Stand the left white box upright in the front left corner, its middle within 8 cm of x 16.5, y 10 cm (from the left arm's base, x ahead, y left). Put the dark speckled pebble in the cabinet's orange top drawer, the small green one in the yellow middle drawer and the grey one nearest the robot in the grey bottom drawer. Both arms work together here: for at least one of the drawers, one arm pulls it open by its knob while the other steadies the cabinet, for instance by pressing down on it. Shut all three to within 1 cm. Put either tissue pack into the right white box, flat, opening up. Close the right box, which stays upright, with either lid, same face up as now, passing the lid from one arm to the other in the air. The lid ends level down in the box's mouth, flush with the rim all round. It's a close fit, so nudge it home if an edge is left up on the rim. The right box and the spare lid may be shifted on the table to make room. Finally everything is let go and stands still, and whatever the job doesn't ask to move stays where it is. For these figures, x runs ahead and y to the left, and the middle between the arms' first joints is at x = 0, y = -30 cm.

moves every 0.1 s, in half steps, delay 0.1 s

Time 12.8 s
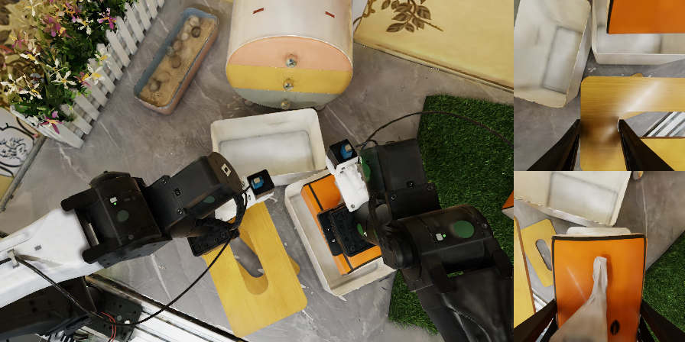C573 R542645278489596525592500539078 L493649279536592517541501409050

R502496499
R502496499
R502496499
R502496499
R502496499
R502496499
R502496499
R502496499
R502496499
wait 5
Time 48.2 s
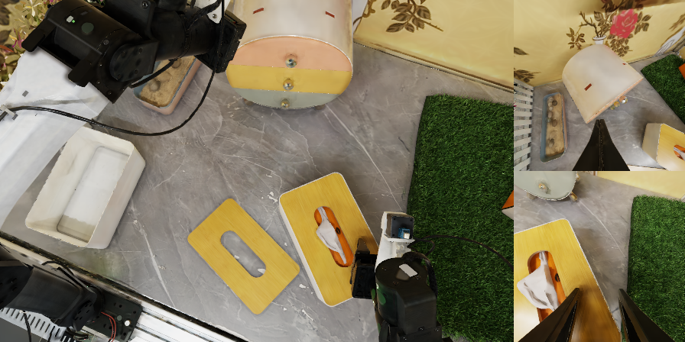C573 R557659268511573568599494491052 L500611343551564557575498434000

R425418604539500510494 L588478562518516486500
R440418591539500512494 L573486546515514490500
R440414596542502513494 L565500538512512493500
R435410600543502515495 L562506535510510494500
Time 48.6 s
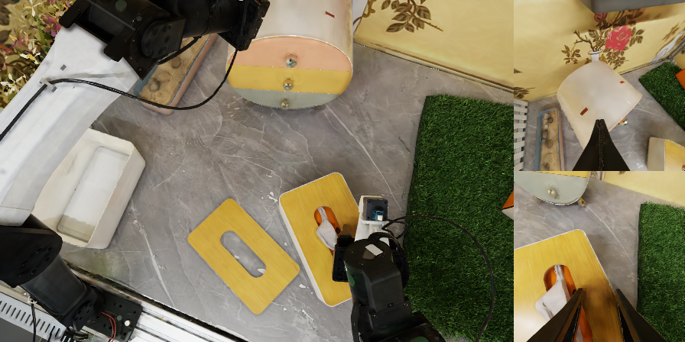C573 R550659275512571569599491492043 L508610351556560558572499431000

R418404613545500514500 L569504543510508494500
R433406596544500517500 L556508531509508494500
R455410574540500518500 L540508518507506495500
R451410576540502518500 L539514517505506496500
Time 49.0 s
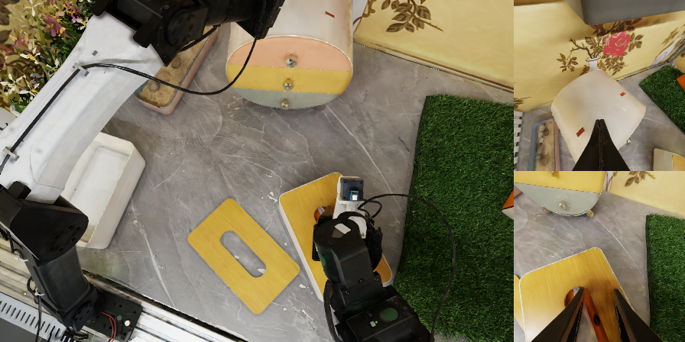C573 R543657283512568572599491492041 L514611356558557558571499430000

R432410594542500518500 L550516527505504496500
R413406611544500517500 L561528538505504496500
R429410591542498518500 L552530528
R452412569538500519500 L536526515
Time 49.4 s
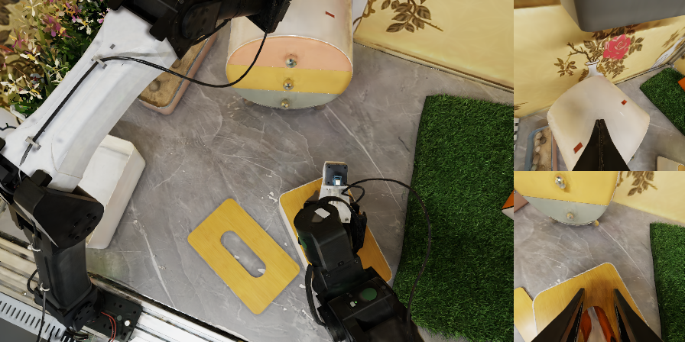C573 R535656291512565575599490492041 L519614361559556558570500429000

R451414572540500518500 L524514505
R434416592540500518500 L520508503506502498500
R414416608542498518500 L520512503506502498500
R427416590540498518500 L520514503
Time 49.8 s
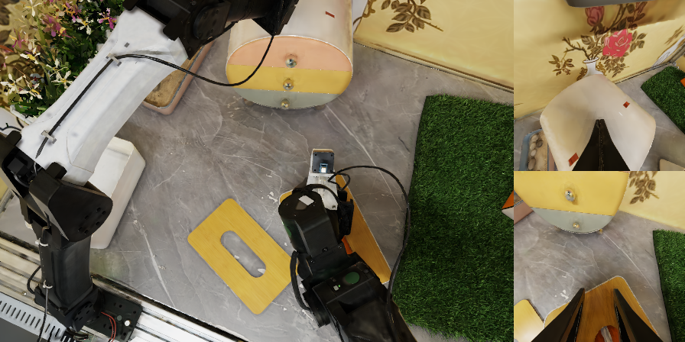C573 R530656298513562577599490492041 L519615361559556558570499429000

R438434586540500518500 L520520501
R443450588540500518500 L517522500
R445456587538500519500 L517524500
R447470586538498519500 L516520498505502496500
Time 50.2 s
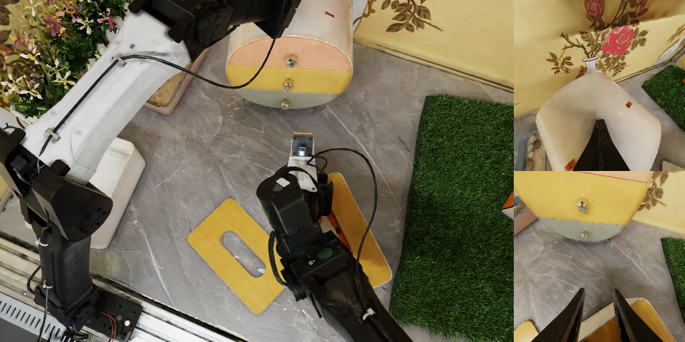C573 R525661305514559579599489491041 L520618362559556558570500429000

R451470587539496521500 L513526495
R453464582539496521500 L511528491
R455486576533496517500 L511528491
R461510574528496515500 L511528489
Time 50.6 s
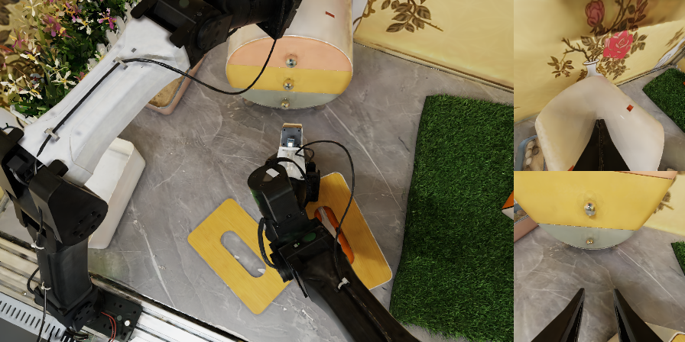C573 R522663313513552585599492489041 L520618363560553560570500429000

R464516564521494515500 L509528490495502504500
R470534560514492514500 L510528487495502504500
R474532554512492514500 L510528487495502504500
R478546552508492514500 L508528488495502504500
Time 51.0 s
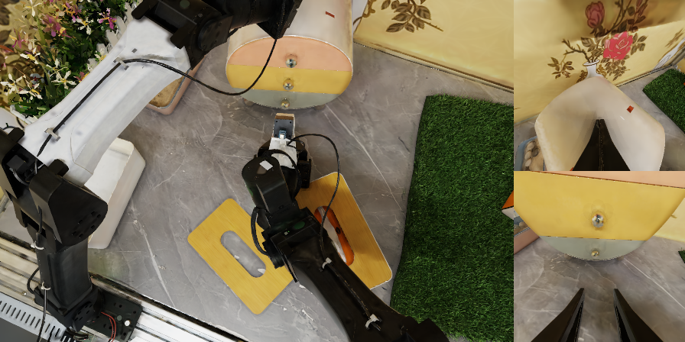C573 R519665321513545589599494489041 L521618363561552560570500429000

R484544541505494513500 L508528488493502505500
R491524541507494512500 L508526488493502505500
R497516540506496510500 L506526489493504505500
R497488546512496513500 L506526489493504505500
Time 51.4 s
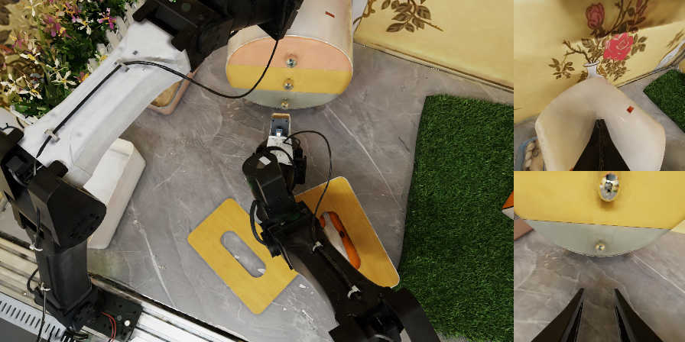C573 R519676323512549586599492490041 L521618363560551561571501429000

R492468551517496515500 L504526490493504505500
R491460551519494516500 L506526489491504506500
R488460550519494514500 L506526489491504506500
R488460550520494513500 L504526490491504506500
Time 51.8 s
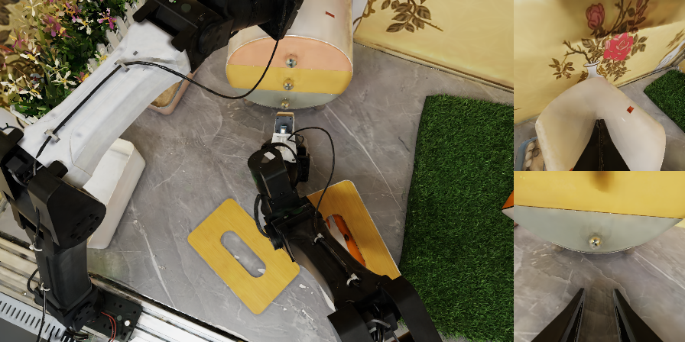C573 R521678326513551585599493490041 L521618363560551561571501429000

R487458548520494513500 L504524490491504506500
R485456543520494513500 L504526490491504506500
R483454539520494513500 L504526490491504506500
R483454539520494513500 L504524490491504506500
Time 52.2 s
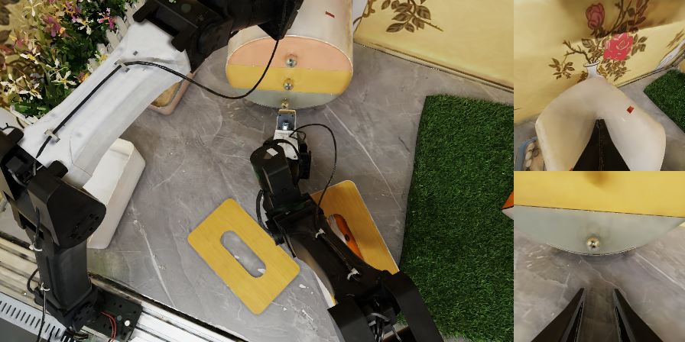C573 R522679327513551585599493489041 L521618363560551561571501429000

R483452539520494513500 L506526489491504506500
R483452539520494513500 L506526489491504506500
R484452535520496511500 L505524491493504503500
R483452526519496510500 L504526490491504506500
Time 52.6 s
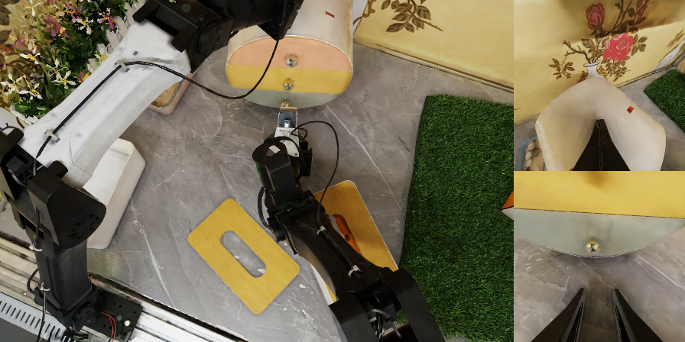C573 R522678329511550586599496490041 L521618363560551561571501429000

R482458520518496508500 L506526489491504506500
R488470513513498506500 L504526490491504506500
R492480507510500503500 L505522491493504503500
R495488504 L507522491493504503500
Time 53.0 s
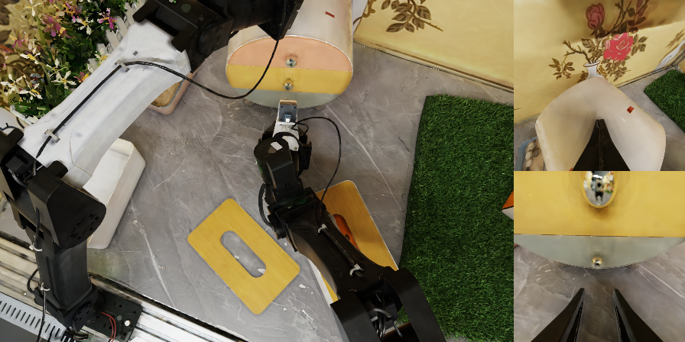C573 R520674332508545589600499491041 L521618363560551561571501429000

R499494503 L507522491493504503500
L505522491493504503500
L505522491493504505500
R501502497 L507524491493504505500
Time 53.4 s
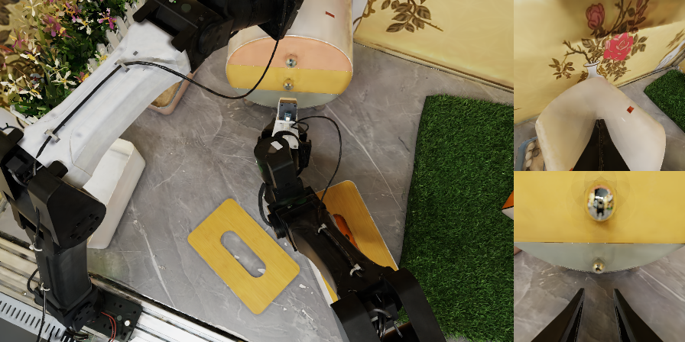C573 R520673333508543590600500491041 L521618363560551561571501429000

R501502497 L505524491493504503500
R501502497 L505522491493504503500
L507524491493504503500
R501504497 L505524491493504505500
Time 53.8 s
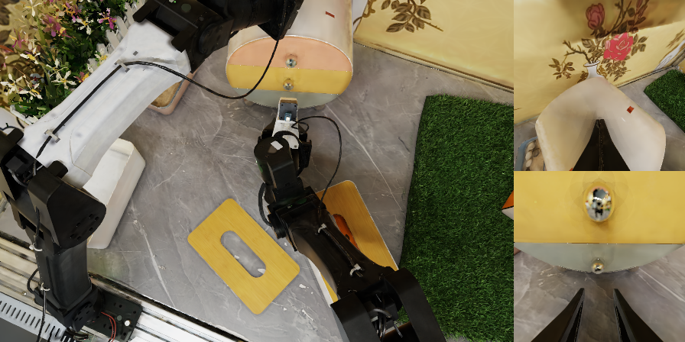C573 R520673333509543590600500491041 L521618363560551561571501429000

R499504498 L505522491493504503500
R499504498 L505522491493504503500
R499504498 L505522491493504503500
R499504498 L505522491493504503500
R499504498 L505522491493504503500
R499504498 L505522491493504503500
R500500526 L505522491493504503500
R500498554 L505522491493504503500
R503498561 L505522491493504503500
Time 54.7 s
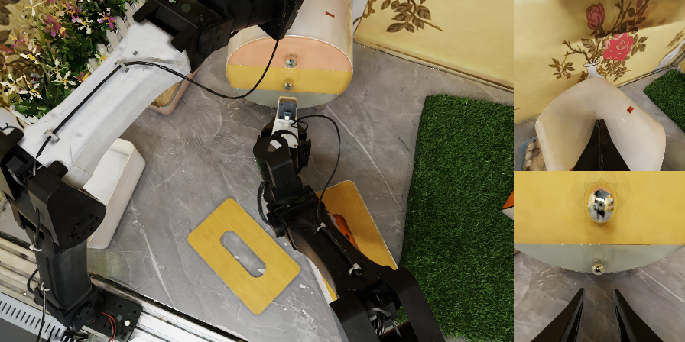C573 R519672336509542590600500491041 L521618363560551561571501429000

R507504549 L507522491493504503500
R517512526494498500500 L505522491493504503500
R513514512494498500500 L505522491493504503500
R510512503494498500495 L505522491493504503500
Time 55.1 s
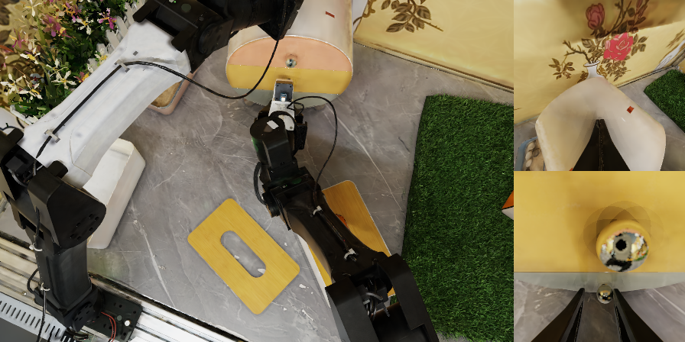C573 R519672342509542590600500490041 L521618363560551561571501429000

R505508502496498502495 L507522491493504503500
R506506504498498501492 L505522491493504503500
R504504505498498501492 L505522491493504503500
R504502505498498501492 L505522491493504503500
